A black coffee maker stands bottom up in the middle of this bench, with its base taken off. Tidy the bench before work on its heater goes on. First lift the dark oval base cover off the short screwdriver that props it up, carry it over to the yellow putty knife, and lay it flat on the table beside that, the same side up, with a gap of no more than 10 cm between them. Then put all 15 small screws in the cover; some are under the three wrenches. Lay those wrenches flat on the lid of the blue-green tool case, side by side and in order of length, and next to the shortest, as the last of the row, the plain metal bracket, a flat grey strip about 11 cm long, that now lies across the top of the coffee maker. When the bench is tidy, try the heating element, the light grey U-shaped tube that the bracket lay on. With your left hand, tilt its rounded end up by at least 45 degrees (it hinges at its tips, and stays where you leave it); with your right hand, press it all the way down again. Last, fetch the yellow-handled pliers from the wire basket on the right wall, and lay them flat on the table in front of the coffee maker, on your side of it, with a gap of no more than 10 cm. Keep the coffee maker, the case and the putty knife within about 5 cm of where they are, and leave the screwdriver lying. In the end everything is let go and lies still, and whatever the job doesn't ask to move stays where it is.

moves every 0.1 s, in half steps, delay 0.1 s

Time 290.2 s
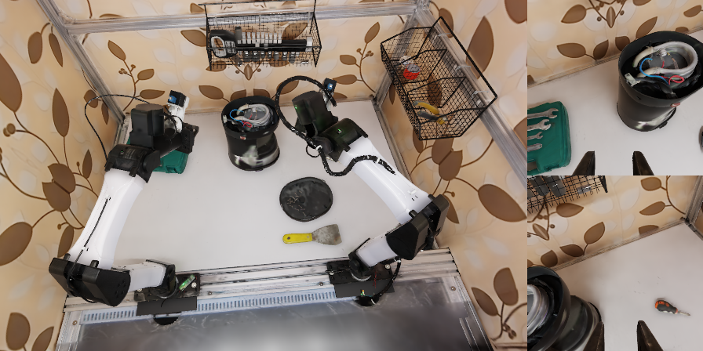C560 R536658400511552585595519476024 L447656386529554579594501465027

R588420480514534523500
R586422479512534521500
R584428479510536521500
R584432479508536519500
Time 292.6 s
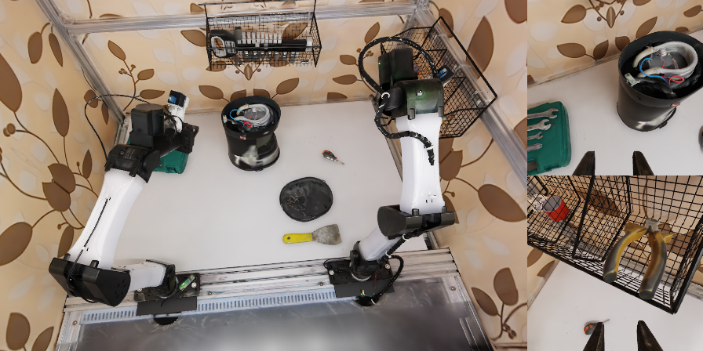C560 R591641385554567551552521417024 L447656386529554579594501465027

R510472523516502497500
R504472524516502497500
R504470524518502498500
R504470524518502498500
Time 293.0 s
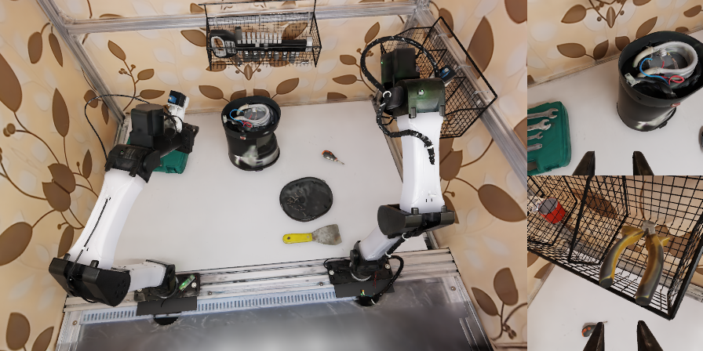C560 R592641385555567550551520417024 L447656386529554579594501465027

R504470524518502498500
R504472522516502497500
R504478518512502497500
R505486510508502497500
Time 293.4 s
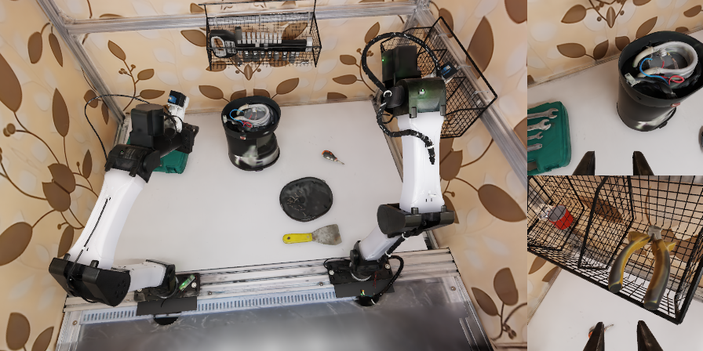C560 R592638387555565553551524418024 L447656386529554579594501465027

R504492504
R504496500
hold
R502502496
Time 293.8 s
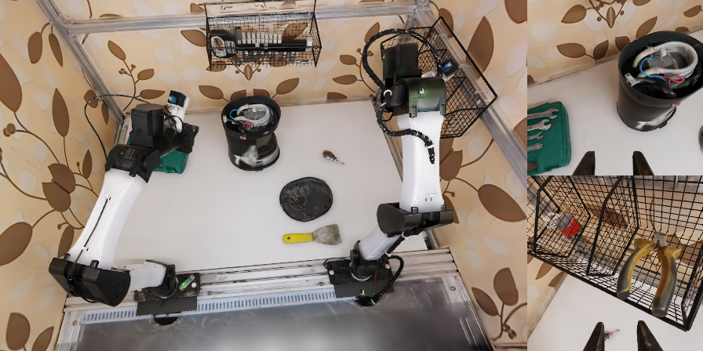C560 R593637388556562555551526418024 L447656386529554579594501465027

R500504496
R500504498
R500504498
R498500496
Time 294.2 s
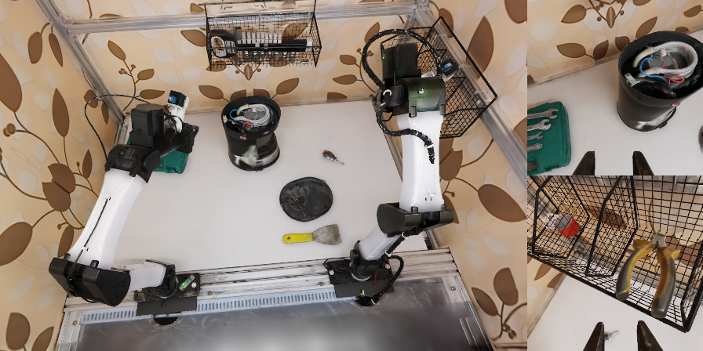C560 R593637388556562555551526418024 L447656386529554579594501465027

R498500496
R500500496
hold
R513510511496502504500
R524514522493504507500
R524516526495502508500
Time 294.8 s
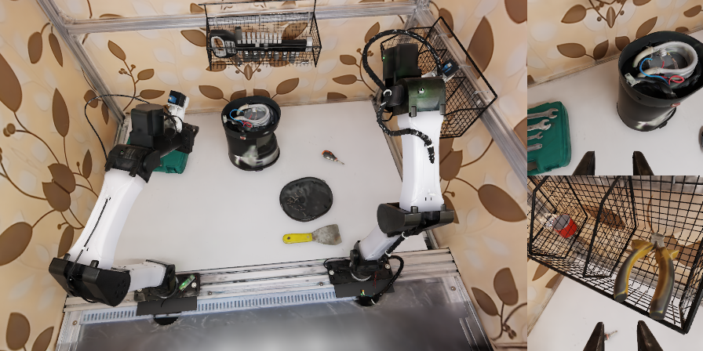C560 R594637388557562553550525417024 L447656386529554579594501465027

R515524531493500509500
R508526529491496509500
R509524529493496509500
R504518524495496510500
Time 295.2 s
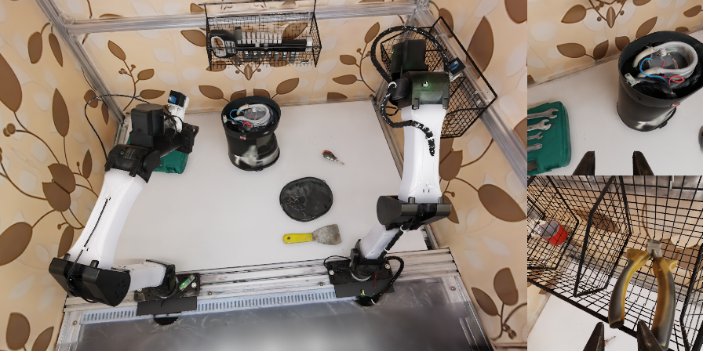C560 R599640392558565549546523414024 L447656386529554579594501465027

R500516518497496510500
R498512518497496508500
R503516516497496508500
R502516518497498508500
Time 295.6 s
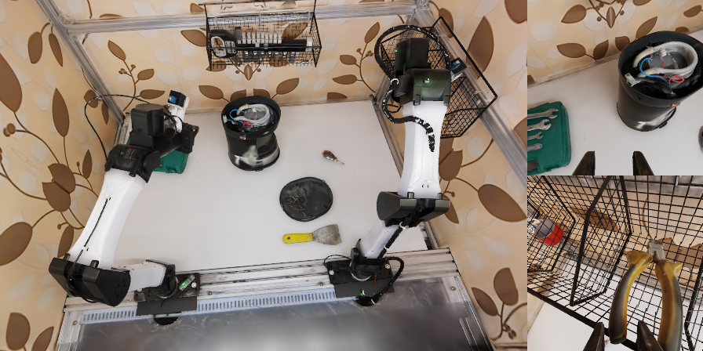C560 R601642393557567548545523414024 L447656386529554579594501465027

R502518518497498508500
R502520522495498508500
R500516520497496508500
R498512518497496506500
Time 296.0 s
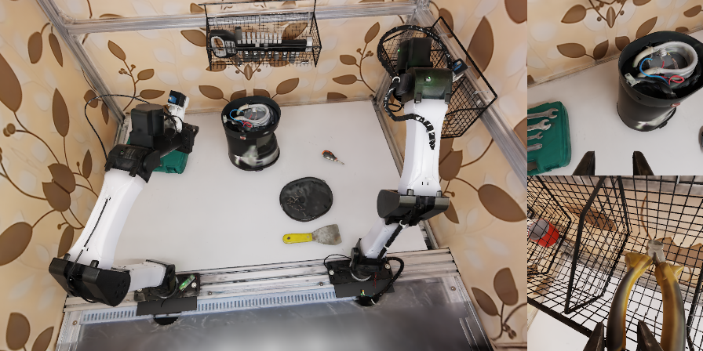C560 R602643394556569546544522413024 L447656386529554579594501465027

R495508512499496506500
R493506511500496504500
R493506511500496504500
R493506511500496504500
R495504512
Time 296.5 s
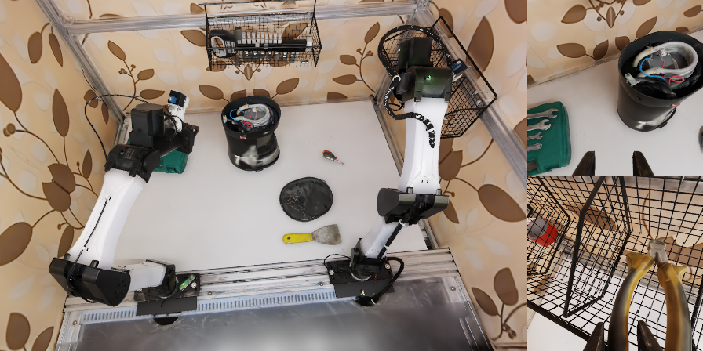C560 R602644394555569546545522413024 L447656386529554579594501465027

R495504510
R498500504
hold
hold
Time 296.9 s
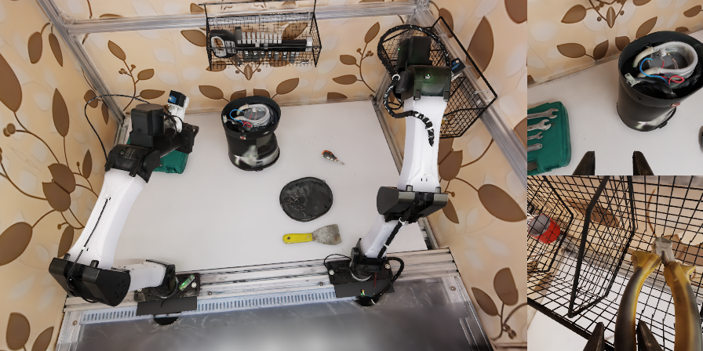C560 R602644396554570547545522414024 L447656386529554579594501465027

R498500500502500502476
R500500500502500502476
R498500500502500500485
R500500500502500500485
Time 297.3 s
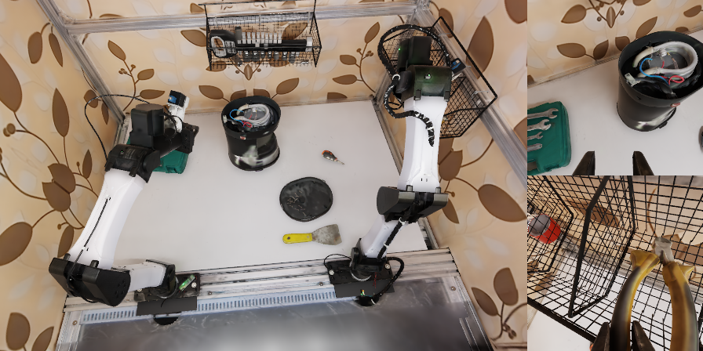C560 R602644396554570547545523414016 L447656386529554579594501465027

R500500500500500500485
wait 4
R496496498
R492490495502498498490
R489482493502496496490
R485474489503494492490
R477462482503490490490
R470452477503488486490
R478456478503490488490
R492466479503496488490
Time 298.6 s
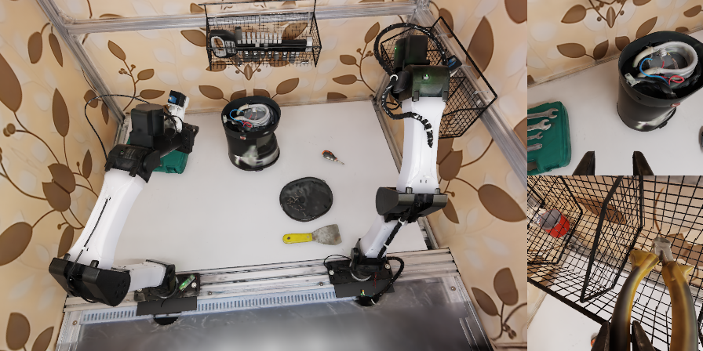C560 R598642395552569550550522416016 L447656386529554579594501465027

R508474481503502488490
R510476483503502490490
R509476485505502490490
R509474485505504490490
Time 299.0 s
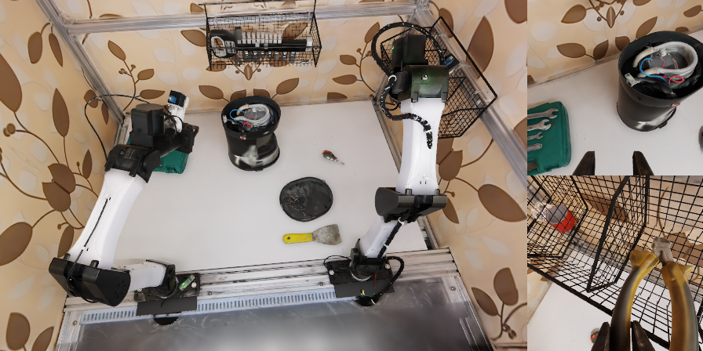C560 R597641395551569550552521417016 L447656386529554579594501465027

R509476485505504490490
R509478487505504492490
R507480489505502494490
R505486494
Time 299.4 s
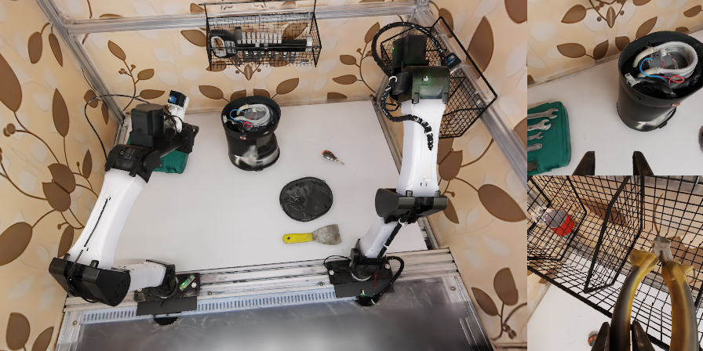C560 R597640394554567551552521417016 L447656386529554579594501465027

R502492498
hold
R500504502
R500506504
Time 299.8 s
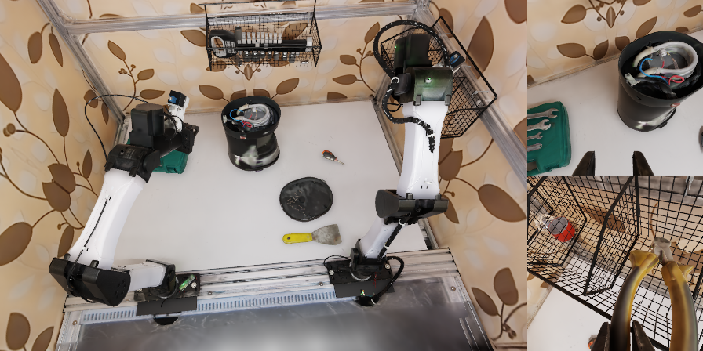C560 R598637393555566552552522417016 L447656386529554579594501465027

R498506504
R498506504
R500506504
R500506504
R498506504
R498504504
R486490497505490490490
R473476490510480479490
R463458483517474469490
R466428479527472462490
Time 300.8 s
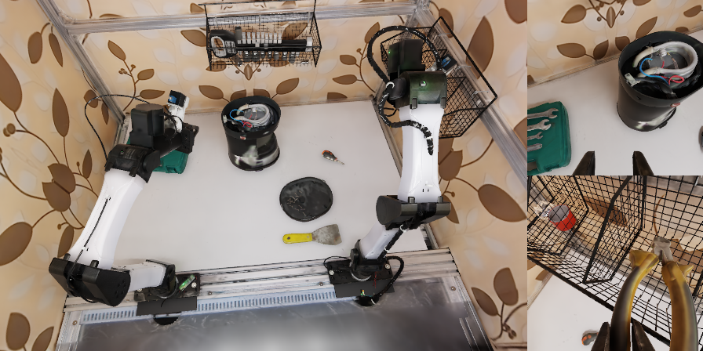C560 R593640391554564555561516422016 L447656386529554579594501465027

R472416481532474459490
R473420488530478456490
R456438494523482468490
R438454497516486479490
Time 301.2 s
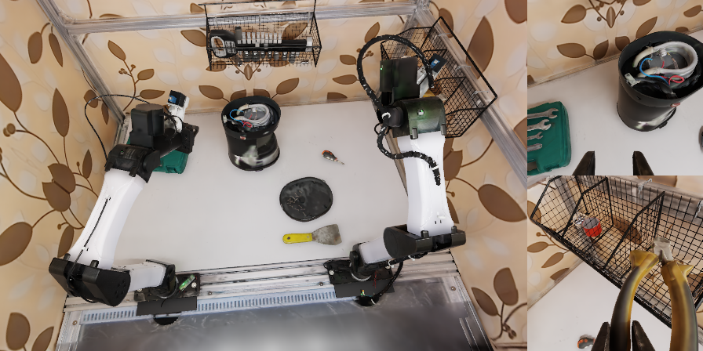C560 R586631386554547570575511435016 L447656386529554579594501465027

R428470498511490491490
R427482490508488495490
R429490484506488499490
R431498482504486498490
